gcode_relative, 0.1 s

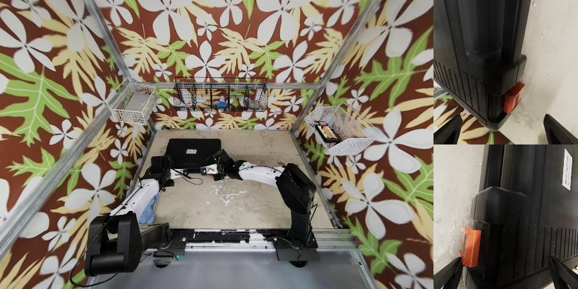R 357 80 74, 47 47 -75, 81 11 58, 93. L 317 332 88, 57 7 -82, -81 -8 -58, 93. Camera -45 63 797, 63 0 -78, 0 -100 0

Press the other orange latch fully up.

T1 G91 G1 X-16.0 Y-7.8 Z10.3 A0.0 B-2.4 C0.3 S93.3
T2 G91 G1 X-5.6 Y1.2 Z7.6 A0.1 B-1.6 C0.0 S93.4
